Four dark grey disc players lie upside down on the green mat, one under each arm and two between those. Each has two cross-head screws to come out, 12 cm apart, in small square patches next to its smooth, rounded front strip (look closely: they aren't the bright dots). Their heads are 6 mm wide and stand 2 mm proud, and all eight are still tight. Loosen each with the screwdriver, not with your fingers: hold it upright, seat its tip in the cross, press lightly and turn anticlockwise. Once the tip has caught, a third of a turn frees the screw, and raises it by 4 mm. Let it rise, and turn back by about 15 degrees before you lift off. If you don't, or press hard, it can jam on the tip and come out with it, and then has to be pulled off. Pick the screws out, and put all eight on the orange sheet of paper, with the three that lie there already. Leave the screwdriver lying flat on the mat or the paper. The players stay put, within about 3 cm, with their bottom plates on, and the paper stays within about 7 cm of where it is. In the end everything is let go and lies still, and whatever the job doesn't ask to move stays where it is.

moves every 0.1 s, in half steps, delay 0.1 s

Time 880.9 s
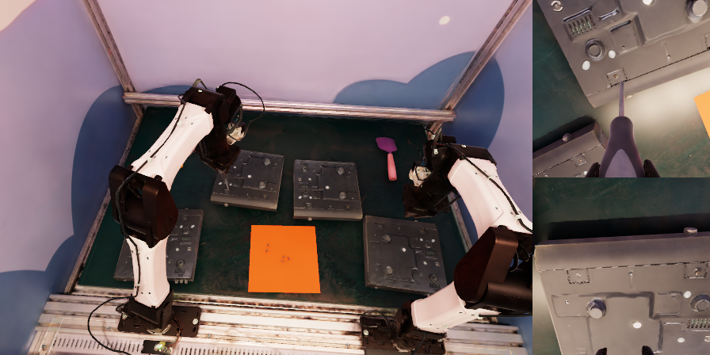C557 R600681337500600502598501482020 L472672366499600503587502450026

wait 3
L497506500
L494510502
L491514505
L489520506
L491518505
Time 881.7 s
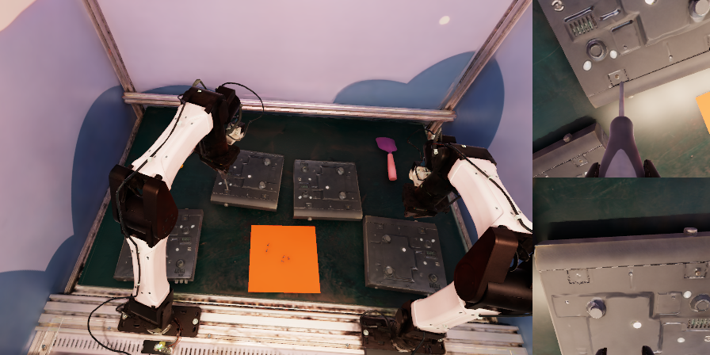C557 R600681337500600502598501482020 L471673367499600503587502450026

L495514504
L500510503
L498510501
L498510501
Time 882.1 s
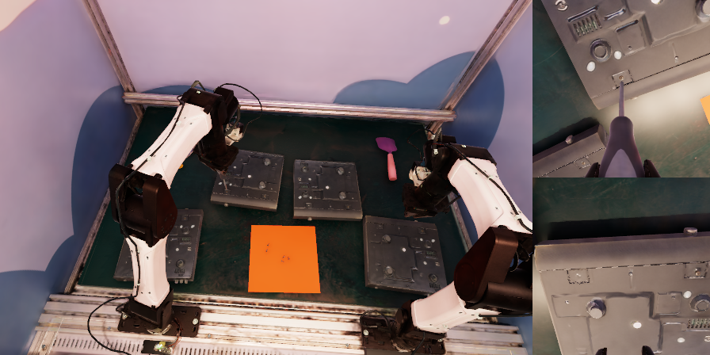C557 R600681337500600502598501482020 L470674367499600503587502450026

L497510500
L498506501
hold
hold
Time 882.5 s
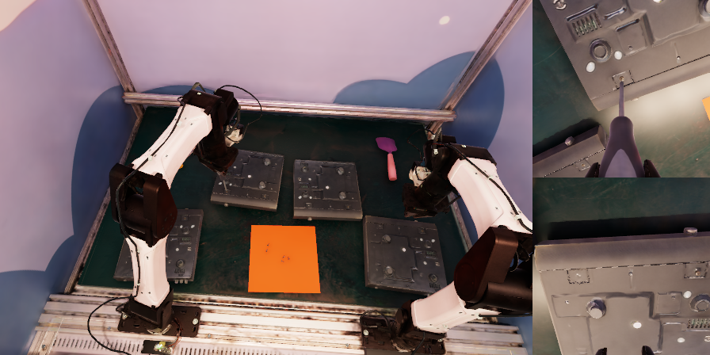C557 R600681337500600502598501482020 L470675367499600503587502450026

hold
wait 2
L499502498
L499506498
L500510500498500501490
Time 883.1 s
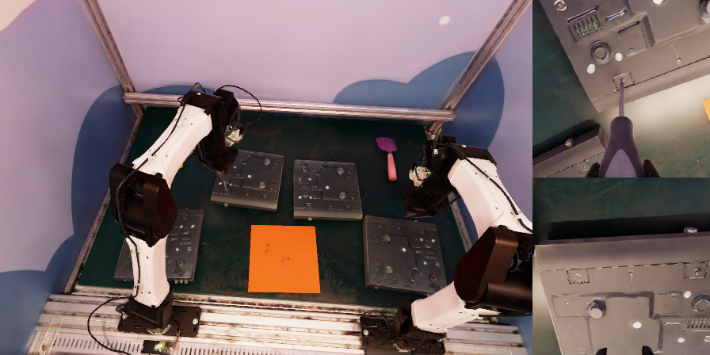C557 R600681337500600502598501482020 L470676367499600502587502450026

L501508502498500501490
L501510502497500502490
L502514503
L502518503494500502490
L504520502494500502490
L500500500500500500490
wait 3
L500500500500518500490
L500502500500534500490
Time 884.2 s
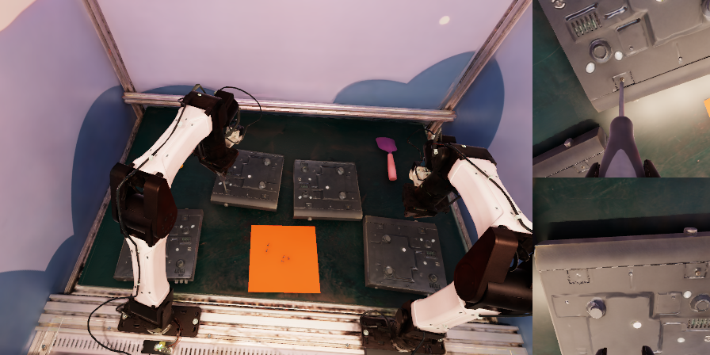C557 R600681337500600502598501482020 L470676367499600502586502449026

L500502500501548502490
L500502500500554503490
L498502501500558503490
L498504501500560503490
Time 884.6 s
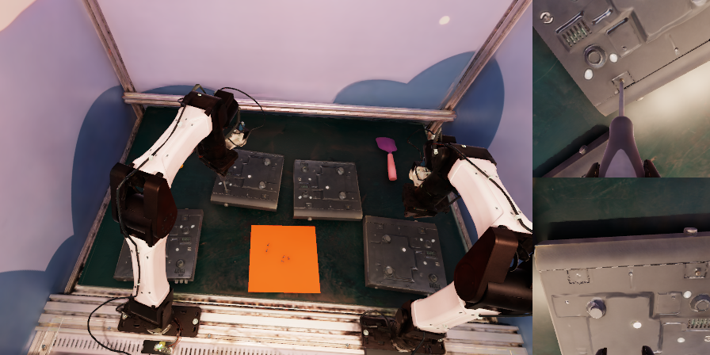C557 R600681337500600502598501482020 L470676367499600503572503430026

L498508501500562503490
L500510503500562503490
L500516500498540504490
L499516498497520502490
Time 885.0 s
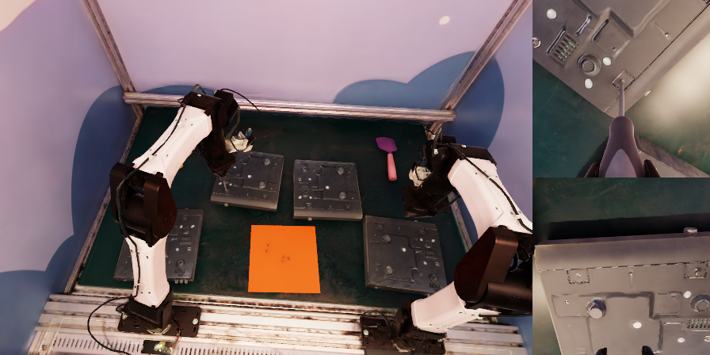C557 R600681337500600502598501482020 L470677367499600504552504415026

L499518498497498502490
L499518498496486501490
L500516497496476501490
L499516496496470501490
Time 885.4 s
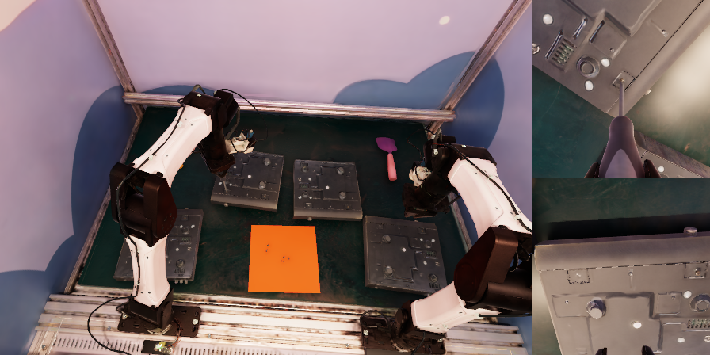C557 R600681337500600502598501482020 L470677367499600504551504414026

L499514496496466501490
L499514496496464501490
L499512496496462501490
L499512496496462501490
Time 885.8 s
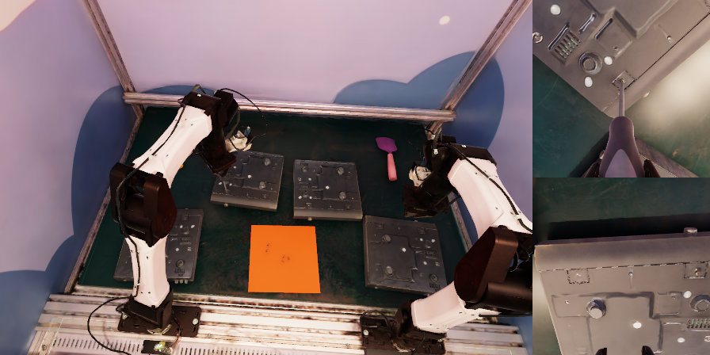C557 R600681337500600502598501482020 L470677367499600503563503422026

L499510496496460501490
L499508496496456501490
L499510496496466501490
L499508496496476501490
